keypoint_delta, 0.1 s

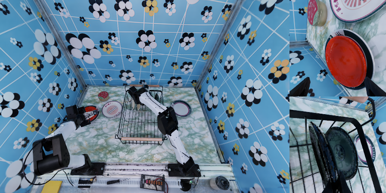R 58 749 575, 54 68 50, 84 -47 -27, 7. L -445 799 473, -9 71 69, 33 68 -66, 93. Camera 901, 1 77 63, 100 -1 0

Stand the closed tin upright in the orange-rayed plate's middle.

R496489476514490500501495503 L490496546568494478520539485
